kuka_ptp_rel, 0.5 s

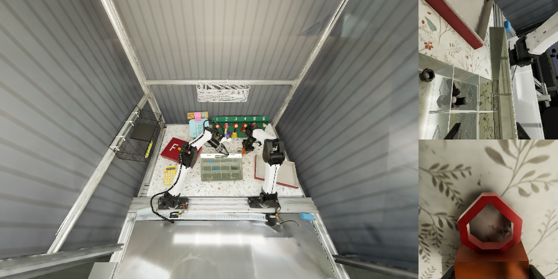R joints 4 123 94 -61 -4 86, 403 -260 26, -2 7 -100, -99 -16 1, 54. L joints -33 140 126 -84 68 38, 300 -75 144, -55 -75 -37, -59 3 81, 44. Camera -147 49 897, 61 1 -79, -1 -100 -2

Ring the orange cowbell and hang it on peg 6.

R: PTP_REL {A1 0.02, A2 -0.23, A3 -0.03, A4 -0.04, A5 0.26, A6 0.34}
R: GRIP(66.9)
L: PTP_REL {A1 0.74, A2 -3.05, A3 -5.17, A4 5.87, A5 1.23, A6 -3.34}
L: GRIP(44.3)
